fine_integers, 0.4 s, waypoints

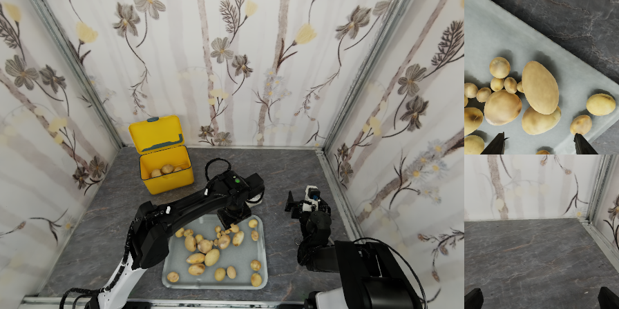R 366 -327 131, 98 -10 -15, -10 -100 1, 95. L 271 -59 95, 0 -1 -100, 53 -85 0, 58. Camera -44 -50 803, 68 0 -73, 1 -100 1
36632,-32687,13090,23272,-1007,19991,9469,27066,-5900,9545,30173,8584,-55,5787

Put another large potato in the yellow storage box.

36631,-32691,13115,23262,-1011,20000,9480,27976,-5533,6664,27750,14863,-138,5882
